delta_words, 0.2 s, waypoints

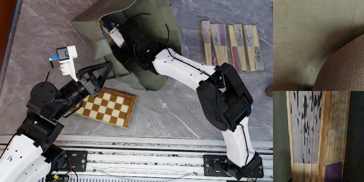R -85 738 429, -56 63 53, 65 -5 75, 53. L -88 566 259, 73 3 68, 45 -78 -45, 18. Camera 817, -1 95 31, 100 1 0

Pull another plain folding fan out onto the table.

R right 1 up 4 away 6 tipaway 0 close 1 L right 0 tipaway 0 close 18
